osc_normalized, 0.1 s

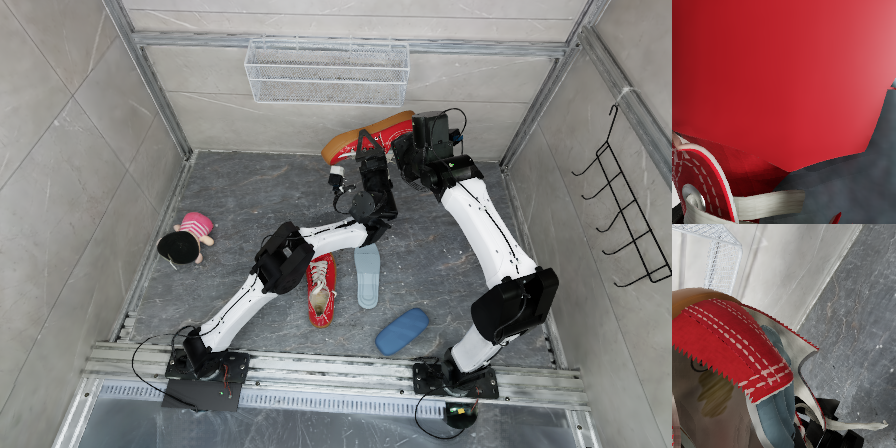R 453 -144 335, 81 23 -54, -43 -40 -81, 3. L 487 -62 324, 88 29 37, -43 16 89, 85. Camera -174 -27 938, 56 3 -83, 6 -100 0

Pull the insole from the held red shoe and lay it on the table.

[-0.010, 0.000, -0.007, 0.024, 0.007, -0.007, 1.00, 0.000, 0.000, 0.000, 0.000, 0.000, 0.000, 0.04]
